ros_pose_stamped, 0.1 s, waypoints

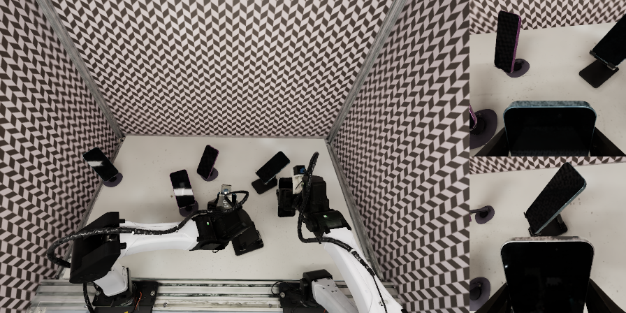R 297 -244 182, 73 20 -65, 13 -98 -15, 71. L 270 -21 150, 87 -7 -49, -10 -99 -4, 71. Camera -96 -47 869, 63 0 -78, 1 -100 1
right_pose: {position: {x: 0.2974, y: -0.2435, z: 0.1818}, orientation: {x: -0.908, y: -0.030, z: -0.406, w: 0.095}}
right_gripper: {position: 0.0710}
left_pose: {position: {x: 0.2698, y: -0.0213, z: 0.1495}, orientation: {x: 0.862, y: -0.051, z: 0.504, w: 0.008}}
left_gripper: {position: 0.0710}

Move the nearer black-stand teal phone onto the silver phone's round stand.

right_pose: {position: {x: 0.2972, y: -0.2434, z: 0.1812}, orientation: {x: -0.908, y: -0.029, z: -0.407, w: 0.095}}
right_gripper: {position: 0.0596}
left_pose: {position: {x: 0.2704, y: -0.0227, z: 0.1507}, orientation: {x: 0.863, y: -0.049, z: 0.503, w: 0.006}}
left_gripper: {position: 0.0978}
